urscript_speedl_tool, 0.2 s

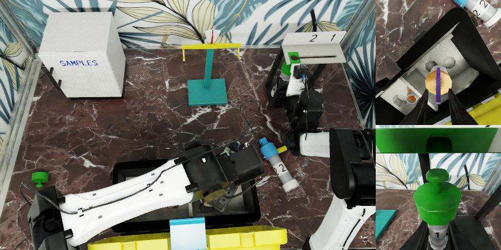R 299 733 531, -5 18 98, 100 0 5, 32. L 58 688 179, 11 98 18, 82 1 -57, 36. Camera 843, 0 89 45, 100 0 0

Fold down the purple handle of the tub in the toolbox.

speedl(in_tool([0.021, -0.001, -0.002, 0.00, 0.07, 0.00]), a=5) # right
rq_move(213) # right
speedl(in_tool([-0.002, 0.005, 0.004, -0.01, 0.00, 0.01]), a=5) # left
rq_move(255) # left
